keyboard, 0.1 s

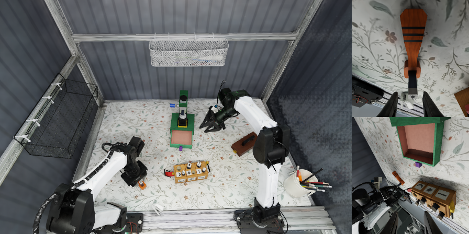R 135 698 496, -70 69 -18, 72 67 -21, 35. L -178 807 273, 12 98 -13, 70 1 71, 32. Camera 880, -1 77 63, 100 1 0

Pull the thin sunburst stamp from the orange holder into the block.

L> d1 f3
